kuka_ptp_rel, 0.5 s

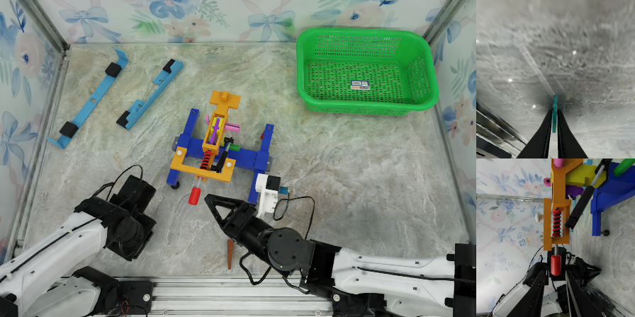R joints 74 78 27 46 22 88, 172 55 213, 61 78 -10, -1 -12 -99, 31. L joints -24 68 26 -47 0 -85, 131 246 13, 0 0 -100, 87 -49 0, 10. Camera -2 0 844, 39 1 -92, 0 -100 -1

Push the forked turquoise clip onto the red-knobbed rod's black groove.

R: GRIP(31.4)
L: PTP_REL {A1 0.06, A2 0.20, A3 0.11, A4 -0.04, A5 0.03, A6 -0.04}
L: GRIP(0.0)
